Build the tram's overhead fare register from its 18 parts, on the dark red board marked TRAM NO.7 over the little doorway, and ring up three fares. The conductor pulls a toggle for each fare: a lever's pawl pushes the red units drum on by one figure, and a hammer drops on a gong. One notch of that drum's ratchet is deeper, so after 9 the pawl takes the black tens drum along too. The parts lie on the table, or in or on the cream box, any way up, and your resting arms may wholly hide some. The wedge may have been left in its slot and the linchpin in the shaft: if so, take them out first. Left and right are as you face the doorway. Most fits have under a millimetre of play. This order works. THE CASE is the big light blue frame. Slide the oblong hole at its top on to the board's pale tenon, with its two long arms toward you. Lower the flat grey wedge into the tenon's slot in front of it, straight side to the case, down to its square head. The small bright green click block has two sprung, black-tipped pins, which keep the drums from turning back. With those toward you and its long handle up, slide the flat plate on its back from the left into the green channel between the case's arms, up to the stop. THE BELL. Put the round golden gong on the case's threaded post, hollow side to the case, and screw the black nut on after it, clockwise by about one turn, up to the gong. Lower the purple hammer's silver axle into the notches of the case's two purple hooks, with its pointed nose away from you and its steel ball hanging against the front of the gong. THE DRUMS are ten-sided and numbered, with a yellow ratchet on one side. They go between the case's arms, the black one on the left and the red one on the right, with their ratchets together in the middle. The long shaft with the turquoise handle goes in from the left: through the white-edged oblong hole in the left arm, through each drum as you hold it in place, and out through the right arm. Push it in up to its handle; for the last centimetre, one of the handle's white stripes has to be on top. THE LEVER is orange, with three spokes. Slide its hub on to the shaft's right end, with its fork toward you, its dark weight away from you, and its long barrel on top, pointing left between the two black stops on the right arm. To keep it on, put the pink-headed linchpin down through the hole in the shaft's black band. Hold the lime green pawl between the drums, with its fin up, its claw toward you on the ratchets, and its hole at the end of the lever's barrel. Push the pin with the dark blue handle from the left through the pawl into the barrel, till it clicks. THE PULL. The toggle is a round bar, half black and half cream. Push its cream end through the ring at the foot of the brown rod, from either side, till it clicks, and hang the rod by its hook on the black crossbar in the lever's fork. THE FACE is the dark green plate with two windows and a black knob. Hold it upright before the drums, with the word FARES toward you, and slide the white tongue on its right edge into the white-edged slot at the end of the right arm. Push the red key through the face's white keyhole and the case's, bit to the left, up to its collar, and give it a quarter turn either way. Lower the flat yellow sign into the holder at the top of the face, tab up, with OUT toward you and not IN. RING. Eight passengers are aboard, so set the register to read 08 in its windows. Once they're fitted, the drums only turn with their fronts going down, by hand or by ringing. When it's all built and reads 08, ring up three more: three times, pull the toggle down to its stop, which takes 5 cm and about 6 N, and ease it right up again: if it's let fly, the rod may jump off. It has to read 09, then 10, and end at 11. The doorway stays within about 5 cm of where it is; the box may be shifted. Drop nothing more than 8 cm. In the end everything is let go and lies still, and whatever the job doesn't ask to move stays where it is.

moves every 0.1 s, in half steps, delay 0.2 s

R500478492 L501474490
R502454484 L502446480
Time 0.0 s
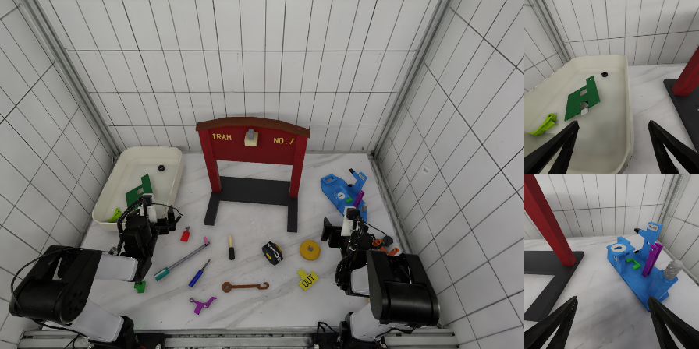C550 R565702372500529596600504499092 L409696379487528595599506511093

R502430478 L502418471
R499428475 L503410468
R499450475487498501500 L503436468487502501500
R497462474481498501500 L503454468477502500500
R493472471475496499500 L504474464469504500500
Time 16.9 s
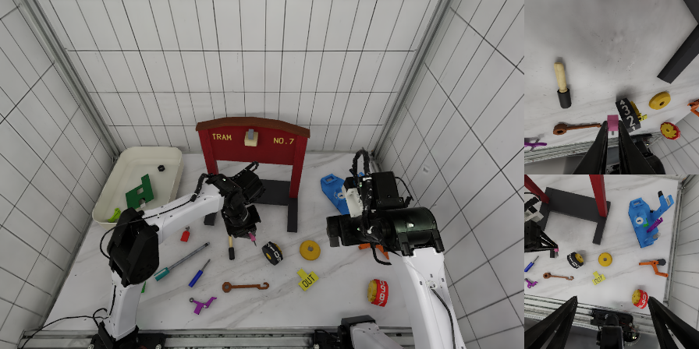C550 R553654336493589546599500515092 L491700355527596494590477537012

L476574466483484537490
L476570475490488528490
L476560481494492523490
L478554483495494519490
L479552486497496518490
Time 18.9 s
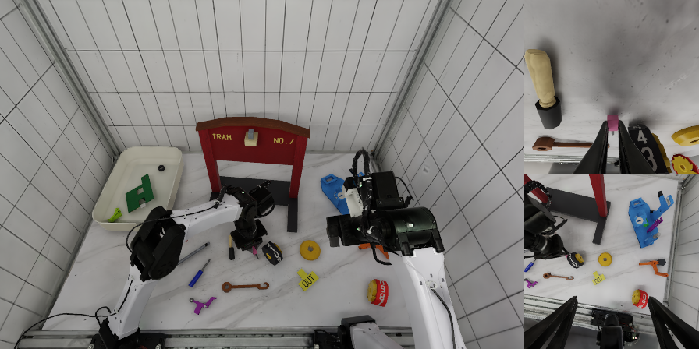C550 R553654336493589546599500515092 L491717351513598488587495549012

L490504493498500506490
L490504493498500506490
L490504493496500505490
L490504493496502505490
L490504493496502505490
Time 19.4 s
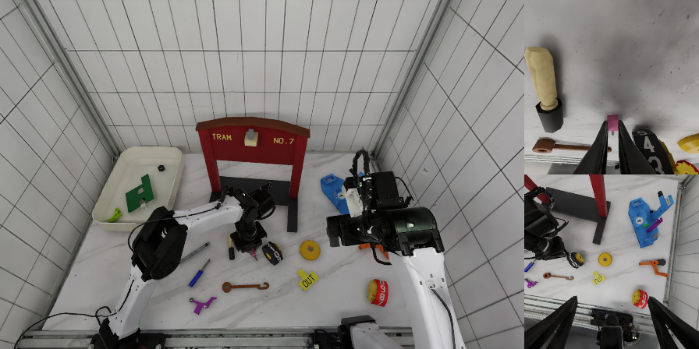C550 R553654336493589546599500515092 L491718350511599487587497549012

L490504493
L491504493
L495504496
L496504499
L498504499
L498504499
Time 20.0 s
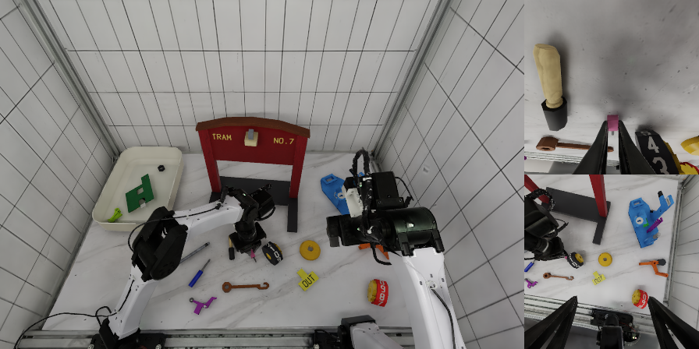C550 R553654336493589546599500515092 L490718349509599486587499549012

hold
hold
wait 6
L499502502500500500514
L500502500500500500514
L501502502500500500512
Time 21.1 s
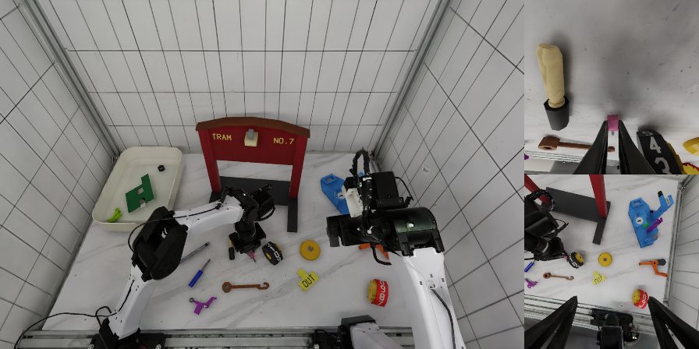C550 R553654336493589546599500515092 L489718349509599486587499549012

L509494505504498495500
L509496505504498495500
L509496505504498495500
L509496505504500495500
L509496505504500495500
L509496505504498495500
L509496505504498495500
L509496505504498495500
L509496505504500495500
L509496505504500495500
L509496505504498495500
L509496505504498495500
L509496505504498495500
L509496505504498495500
L509496505504500495500
L509496505504500495500
R506502514498510501460 L504482509
R511504528493518504460 L501466513
R520508549488530507476 L501452513
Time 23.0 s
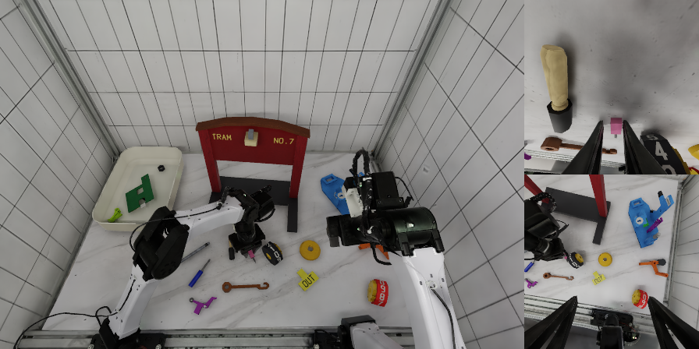C550 R553654336493589546599500515083 L488719349506599485587502549025

R524512563483538510500 L503438513504498495500
R531518569480544511500 L509424519507498491500
R533522569480548513500 L513412522508498488500
R537526568480550513500 L504410532513502483500
R538530567480552513500 L495406540518506480500
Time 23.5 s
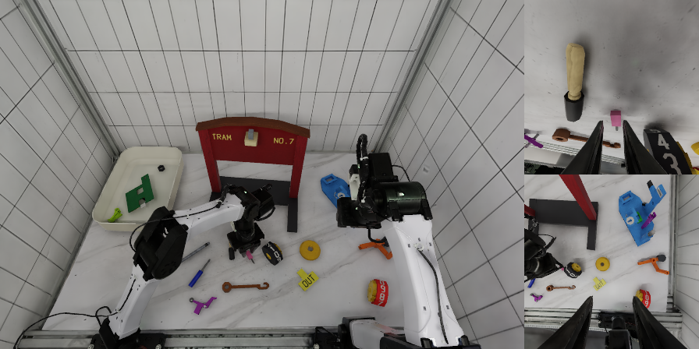C550 R556655346497592539600505497051 L487716348503598483588506548025

R540538565480552513500 L486412552530512475500
R543542562478552513500 L483406562540516470500
R546548558478552511500 L483406568551522466500
R548552557478552511500 L487410577558526464500
R535540532481540507500 L503424569551520466500
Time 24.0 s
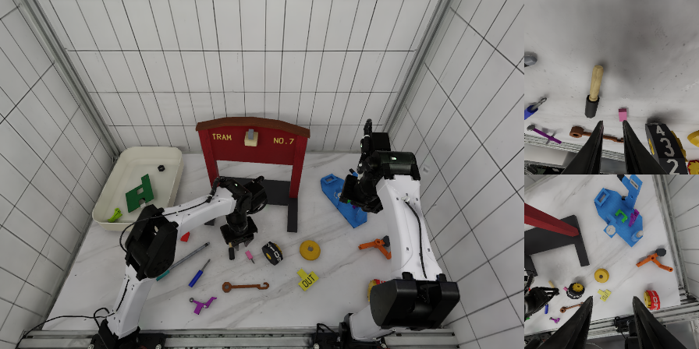C550 R563660359500596529594510469051 L482711351503599485590504544025

R537542531483538508500 L507424571552522469500
R539546532481540507500 L509420573558524470500
R537542525484534506500 L509422565551520473500
R539556525479538507500 L508410569557518474500
R541560524478540506500 L510404575561520473500
